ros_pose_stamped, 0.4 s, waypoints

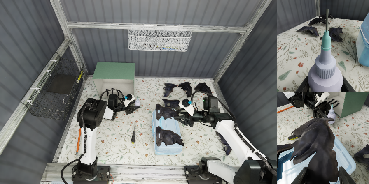R 265 -176 188, 36 78 -51, 89 -46 -7, 46. L 420 59 63, 32 -92 -21, -94 -33 1, 43. Camera -114 58 877, 62 -1 -78, -1 -100 1
right_pose: {position: {x: 0.2653, y: -0.1760, z: 0.1881}, orientation: {x: -0.751, y: -0.437, z: -0.404, w: 0.285}}
right_gripper: {position: 0.0457}
left_pose: {position: {x: 0.4200, y: 0.0595, z: 0.0633}, orientation: {x: 0.634, y: -0.448, z: 0.513, w: 0.367}}
left_gripper: {position: 0.0431}

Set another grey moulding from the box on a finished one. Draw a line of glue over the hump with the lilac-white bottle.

right_pose: {position: {x: 0.2893, y: -0.1683, z: 0.2176}, orientation: {x: -0.823, y: -0.381, z: -0.383, w: 0.174}}
right_gripper: {position: 0.0346}
left_pose: {position: {x: 0.4216, y: 0.0681, z: 0.0670}, orientation: {x: 0.653, y: -0.425, z: 0.503, w: 0.375}}
left_gripper: {position: 0.0376}
